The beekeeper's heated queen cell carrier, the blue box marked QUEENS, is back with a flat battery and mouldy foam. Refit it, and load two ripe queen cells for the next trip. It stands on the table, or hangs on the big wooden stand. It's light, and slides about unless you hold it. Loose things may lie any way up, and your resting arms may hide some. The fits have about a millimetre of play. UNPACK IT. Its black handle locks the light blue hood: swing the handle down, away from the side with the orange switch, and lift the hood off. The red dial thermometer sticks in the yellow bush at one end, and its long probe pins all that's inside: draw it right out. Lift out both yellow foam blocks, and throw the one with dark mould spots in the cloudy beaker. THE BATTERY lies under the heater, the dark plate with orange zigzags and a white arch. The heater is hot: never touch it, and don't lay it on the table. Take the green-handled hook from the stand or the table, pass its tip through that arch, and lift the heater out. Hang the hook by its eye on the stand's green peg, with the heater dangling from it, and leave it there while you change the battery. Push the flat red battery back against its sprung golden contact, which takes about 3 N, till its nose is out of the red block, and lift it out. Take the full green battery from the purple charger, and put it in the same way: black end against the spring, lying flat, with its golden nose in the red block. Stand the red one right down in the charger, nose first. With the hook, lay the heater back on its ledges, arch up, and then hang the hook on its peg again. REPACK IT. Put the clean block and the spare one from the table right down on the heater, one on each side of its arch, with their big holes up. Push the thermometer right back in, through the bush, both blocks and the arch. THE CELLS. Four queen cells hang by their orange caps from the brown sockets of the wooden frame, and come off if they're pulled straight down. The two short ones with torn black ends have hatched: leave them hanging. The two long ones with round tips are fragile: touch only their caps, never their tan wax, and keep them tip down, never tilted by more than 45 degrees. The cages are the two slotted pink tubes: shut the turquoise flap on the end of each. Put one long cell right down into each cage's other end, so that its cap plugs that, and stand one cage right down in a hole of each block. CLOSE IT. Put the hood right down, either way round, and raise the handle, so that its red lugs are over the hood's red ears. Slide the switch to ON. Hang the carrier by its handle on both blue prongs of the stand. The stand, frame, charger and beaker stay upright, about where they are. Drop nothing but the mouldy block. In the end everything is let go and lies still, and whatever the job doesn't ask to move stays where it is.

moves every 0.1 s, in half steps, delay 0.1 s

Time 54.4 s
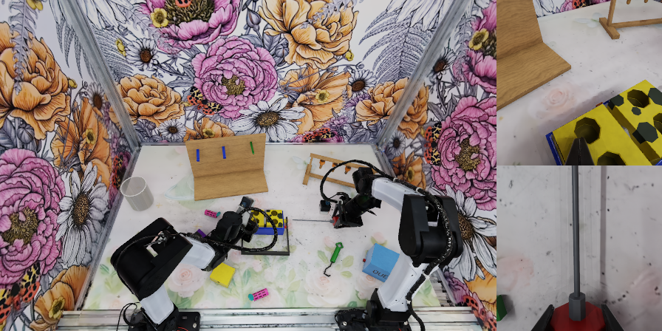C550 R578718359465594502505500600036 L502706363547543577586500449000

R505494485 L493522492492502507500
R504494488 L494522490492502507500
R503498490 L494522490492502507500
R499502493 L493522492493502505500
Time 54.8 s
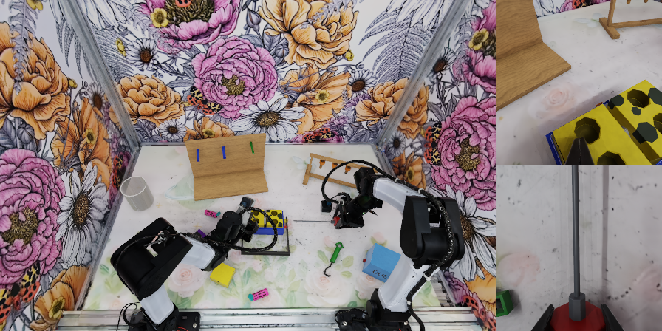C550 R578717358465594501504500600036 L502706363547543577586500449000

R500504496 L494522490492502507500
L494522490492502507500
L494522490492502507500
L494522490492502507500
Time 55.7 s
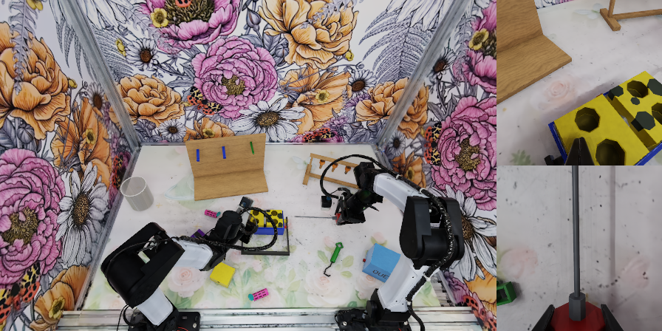C550 R579711362470595503508499600036 L500706360545549575586501448000

R489506564497514487490 L503454513504500496500
R490526553495512491490 L507456517508500493500
R489532550496510494490 L509458518511500492500
R490530548498510495490 L510454521513500491500
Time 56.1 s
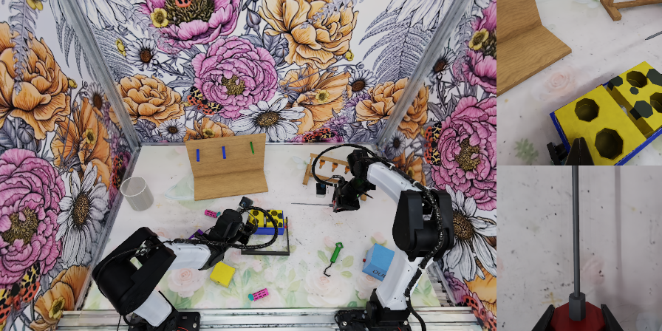C550 R577709371476597506513497599036 L499706359544553573585501448000

R491522545502508496490 L510454521513500491500
R489524535502506496490 L510454521513500491500
R492526525 L510458521512500490500
R492530521499504497490 L510458521512500490500
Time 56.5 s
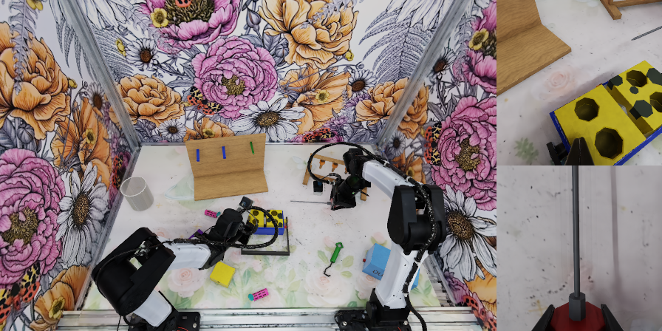C550 R577712375478597506515498599036 L499706359543554572585501448000

R491532518 L511458519513500491500
R492534516498502499490 L509458518513498491500
R491534513 L509460518513498491500
R492532512 L509462518513498491500
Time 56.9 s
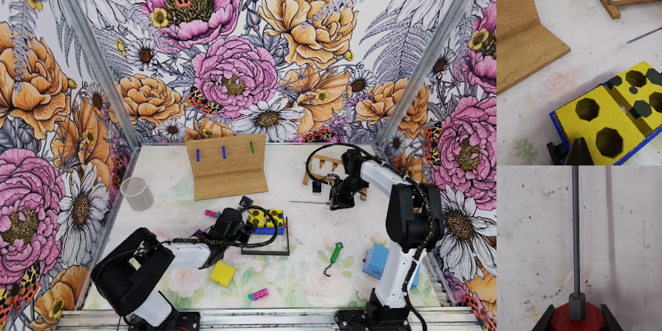C550 R577714376479598506515498599036 L499706359544554572585501447000

R493528510 L508466515512498493500
R492526507 L507474512510500494500
R493526505 L505482509507500495500
R493526505 L502490505
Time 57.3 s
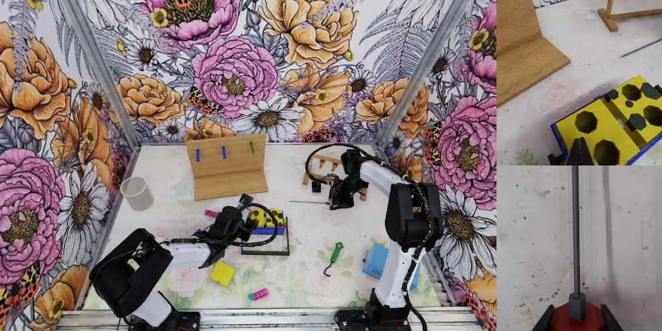C550 R577715376479598506515497599036 L500702361546550574585500447000

R494522504
R496512503
R498502504 L499504497
L499506497
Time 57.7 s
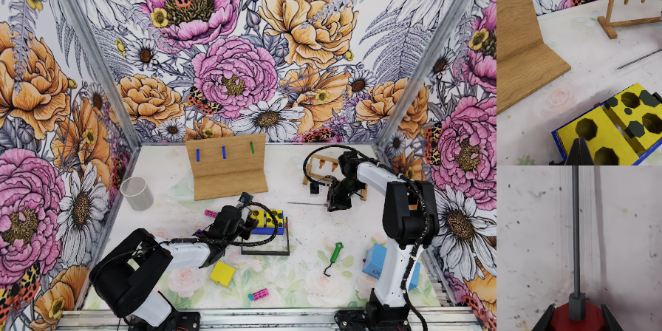C550 R576718377479598505516499599036 L501700361546548575585500447000

L499506497
L499506497
L499506497
L499506497
L499506497
L499506497
R499508502 L505504489491510513540
R500516504 L511502483484520523540
R498520504 L520484481480530532540
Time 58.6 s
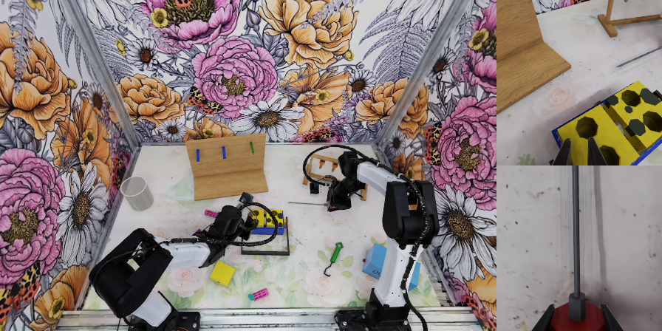C550 R576718377479598505516499599036 L501701361546550574584501446027

R498520499498500499490 L528470480476536535538
R499514497498500499519 L525476477474540539531
R500510496497500501519 L517494470470542543512
R506490487496502500514 L507516463469544545500
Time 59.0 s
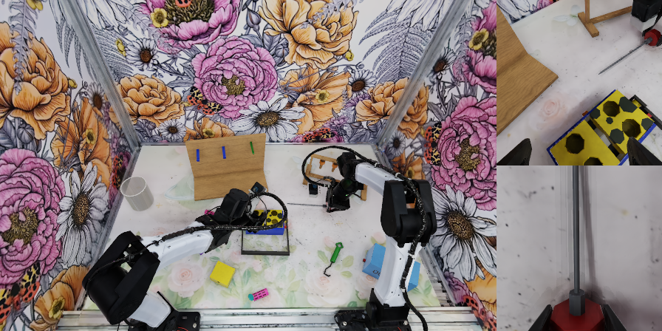C550 R576720378479598505516499599046 L507691362550559564574509434077

R512472481493502501500 L503528462466544546500
R512454479493502501500 L501540462466542546500
R513438487 L500540464466542546500
R513426500504500502500 L500534464467542544500
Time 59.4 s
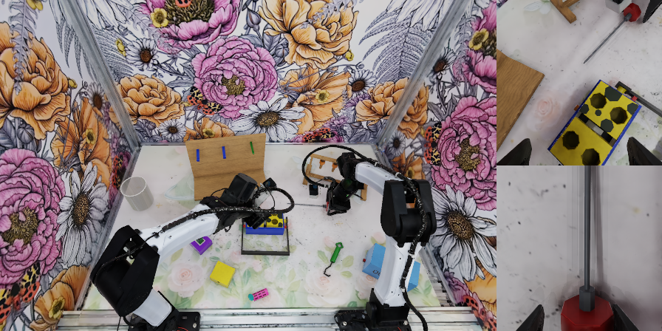C550 R576719376479598501516503599053 L510689361549573548558514420077

R514420507509502500500 L502528463468542542500
R513432506509500500500 L501526462468542542500
R509448500506500501500 L499524462468542542500
R509466495 L497524461466542541500
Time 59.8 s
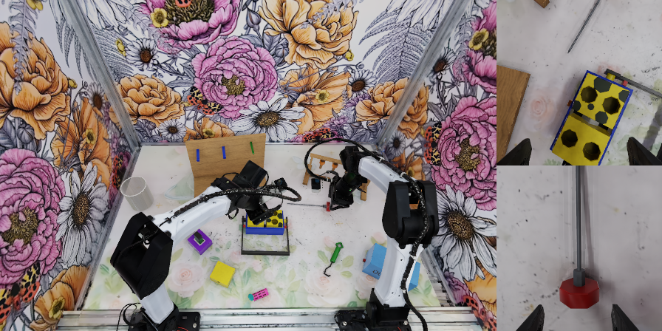C550 R576712377479598502517501599053 L512689361542585533540515409077

R509472495 L498524459466540541500
R508472497 L499528457466540541500
R509472500506500501500 L502532454465540543500
R506474501506498501500 L512532461471536537500
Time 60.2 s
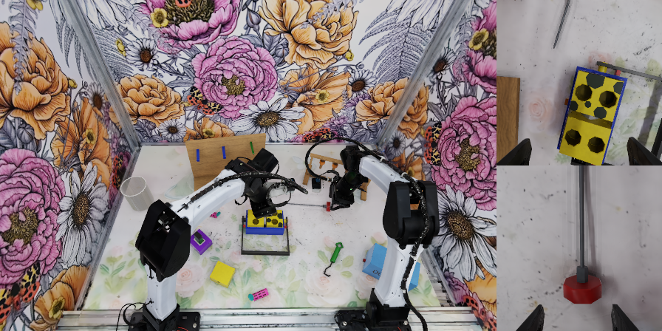C550 R577712376479598501517503598053 L515689362532593519521512403077

R504480502506498501500 L515532470476530531500
R499490502 L512530475481524524500
L508526479483518521500
L500528478485512517500
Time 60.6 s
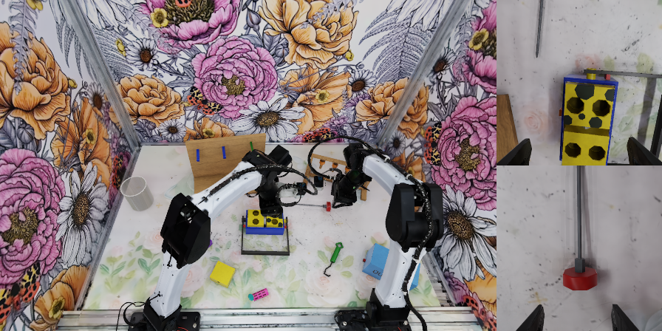C550 R578708377479598504517500599053 L521691362525596509505508400077

L494532475485508517500
L492538471485506517500
L494538475486506515500
L495538478487506513500
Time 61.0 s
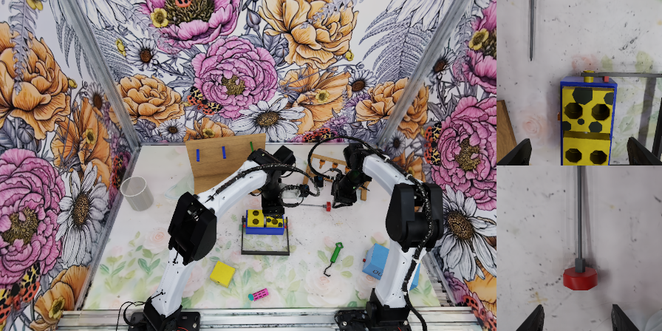C550 R578708377479598504516500599053 L522694362522597506502506400077

L495536478487506513500
L495530479489504513500
L495522479490504511500
L493518479490502511500
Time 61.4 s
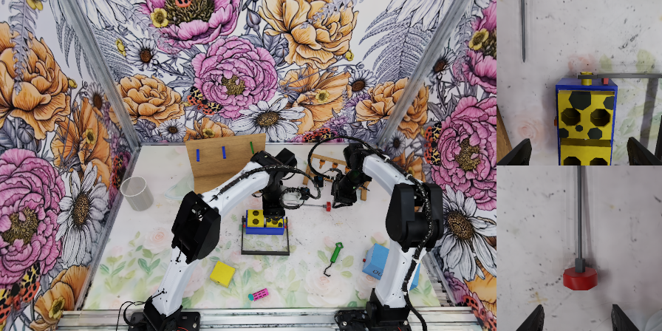C550 R578708377479598504516500599053 L522696361520598505500505400077

L492518480490502511500
L492518480490502511500
L492518480488502510500
L492516480491502509500
L494510486493500505500
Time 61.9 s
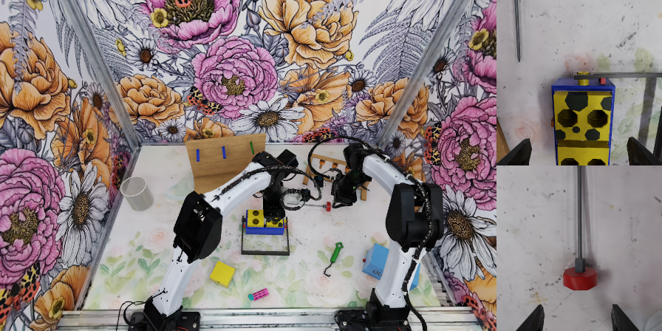C550 R578708377479598504516500599053 L522698360518598503499503400077

L495504491
L497502496
hold
hold
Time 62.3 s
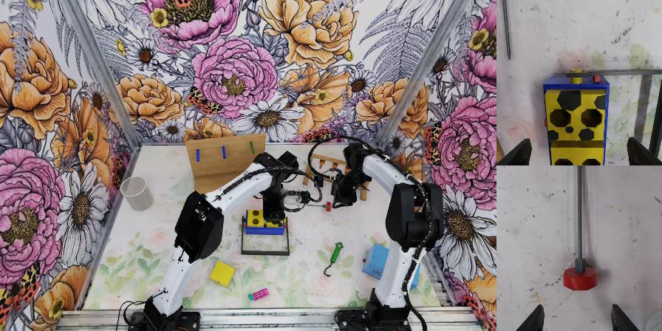C550 R578708377479598504516500599053 L522698359516599501498501400077

hold
L502520510501498498500
L504538520504498497500
L501554516
L503560513501500498500
L500552509500500500500
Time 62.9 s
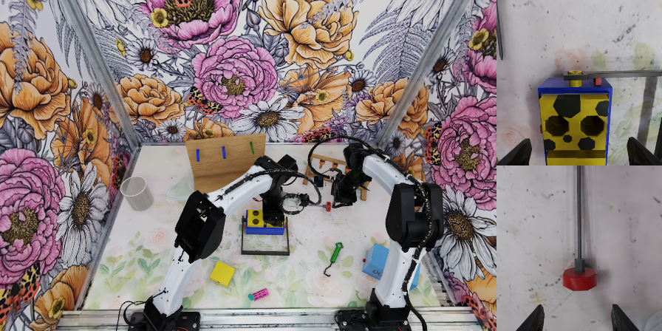C550 R578708377479598504516499599053 L522703359515599500498500400077

L501542507
L501526507
L501514507
L504504511
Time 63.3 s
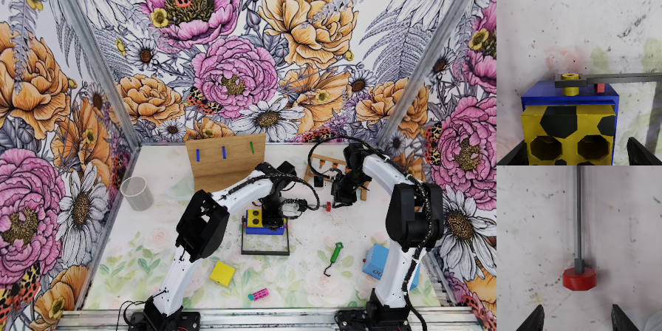C550 R578708377479598504516499599053 L521710358514599499498499400077

L502502510
L499504506
L498502504
L496502503499498502492
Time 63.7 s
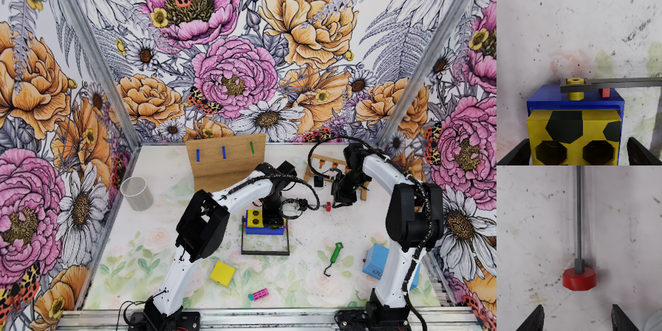C550 R578708377479598504516499599053 L522710359515599500498500400077

L497500501499498502492
L497500501499500502484
L499500502499500502484
L499500502499500502484
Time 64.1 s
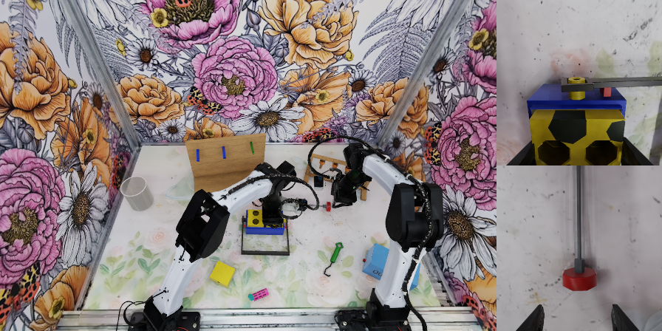C550 R578708377479598504516499599053 L522710360516599500498501400063

L500498500500500500484
L500498500500500500492
L500500500500500500492
L493482492496500503492
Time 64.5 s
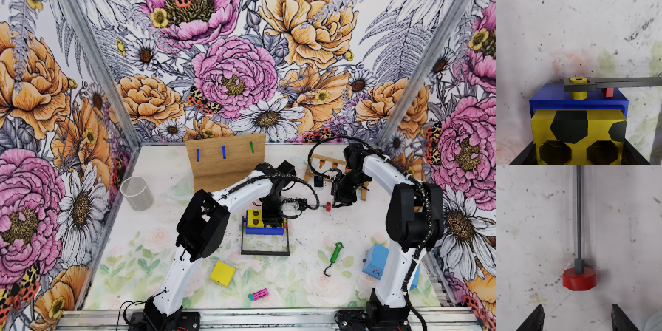C550 R578708377479598504516499599053 L522710360515599500498501400062

L486466484493500505490
L497440501500498500490
L509424513507496495490
L478416514512488490490
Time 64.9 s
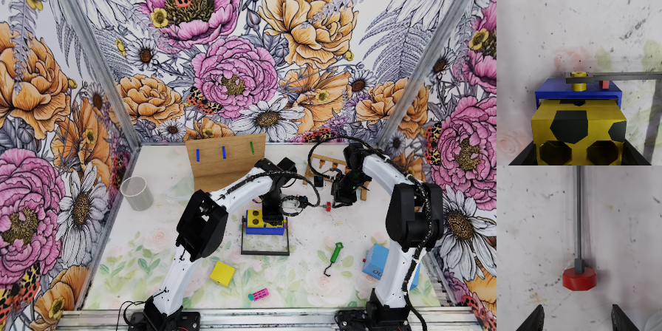C550 R578708377479598504516499599053 L522705360515599500499500400062

L439418506514482489490
L398410499517472488490
L387386502524468483490
L395372515534464477490
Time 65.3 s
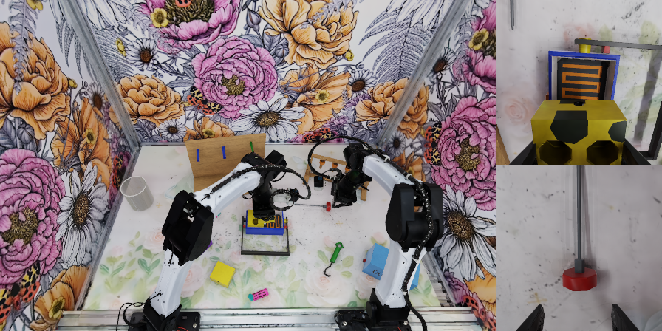C550 R578708377479598504516499599053 L511696360516599504507503400062

L401380520537464476490
L402398518537462476490
L402412518537460476490
L412430517537458476490
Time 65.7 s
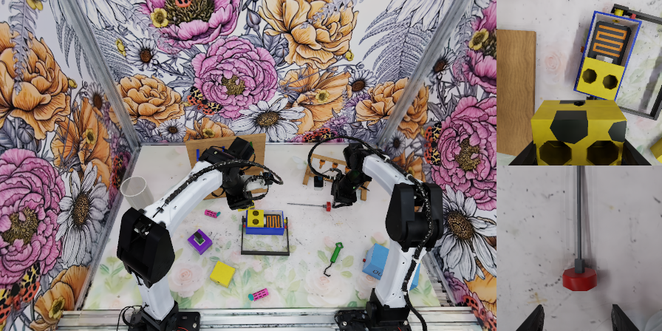C550 R578708377479598504516499599053 L492680362524594523527516405062

L422438517539458475490
L437452520542458474490
L444458524542458474490
L446460527545456473490
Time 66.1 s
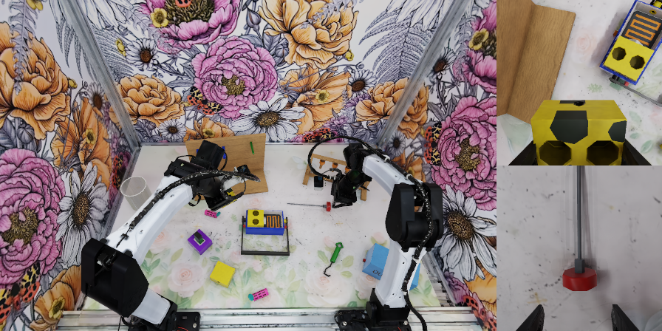C550 R578708377479598504516499599053 L478674362525588541547526416062

L447458532547456472490
L445456531548454470490
L443450530550454471490
L442446532551454469490
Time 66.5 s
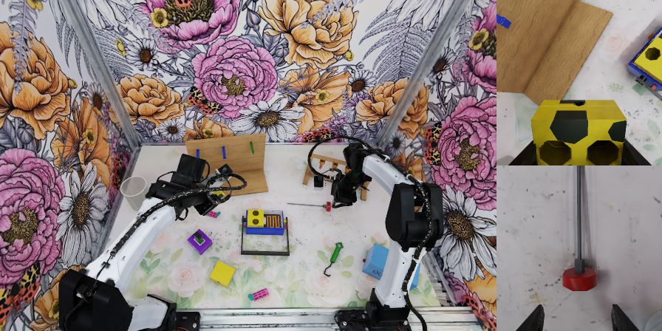C550 R578708377479598504516499599053 L468674363522578558566532432062

L440446531551454469490
L439446528551454469490
L438446525552454472490
L438446523552454472490
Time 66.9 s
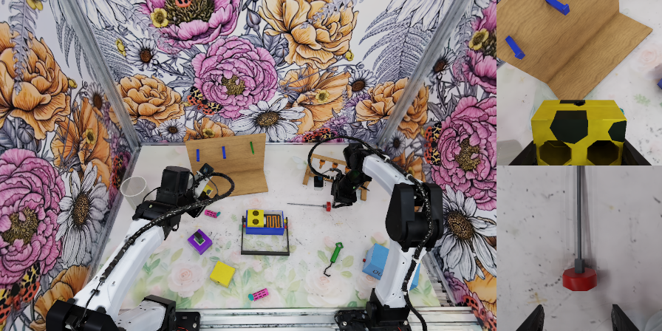C550 R578708377479598504516499599053 L458673364515566574582533454062

L434444521552454472490
L434440521554456471490
L435438519554458471490
L433436518556460472490
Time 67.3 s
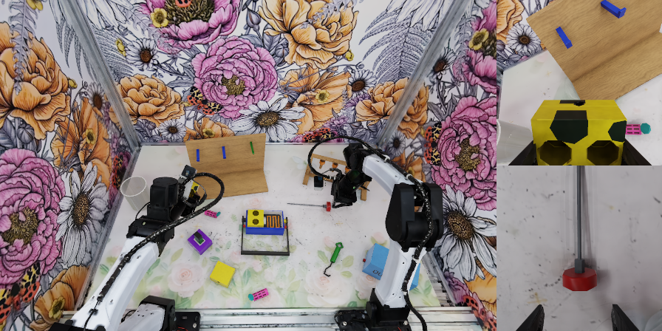C550 R578708377479598504516499599053 L447672365504552585593530478062

L428436516558462473490
L417438515560464474490
L411440514560466474490
L432438511554476480490
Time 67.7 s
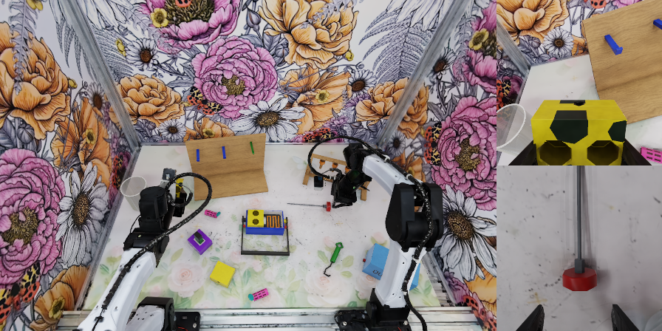C550 R578708377479598504516499599053 L434672366489538592598522502062

L437440509551480483490
L437448509549482486490
L423460507546478487490
L449462504538486490490
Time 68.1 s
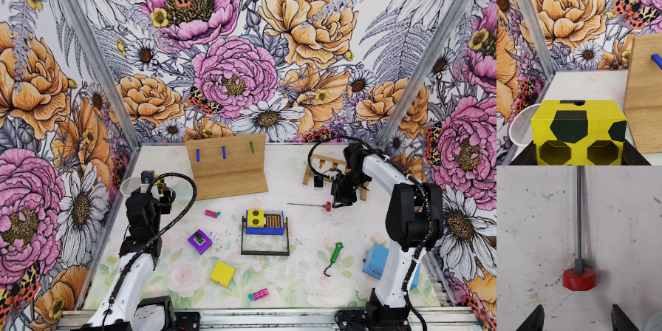C550 R578708377479598504516499599053 L421671367477525594597513520062

L456470503533490492490
L455478500528490494490
L446496496521486493490
L453502495516488495490
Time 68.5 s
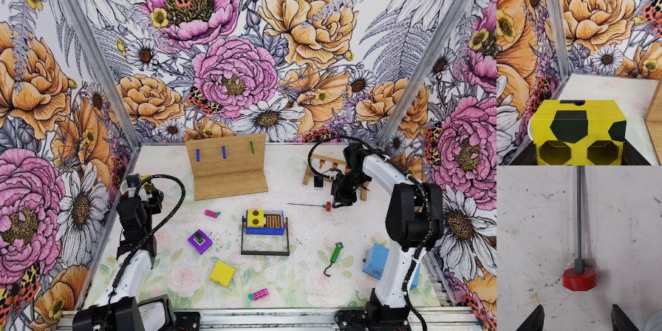C550 R578708377479598504516499599053 L411674367468522592595508531062

L466492501520492496490
L474484507523494498490
L479480510522496500490
L485476508522498500490
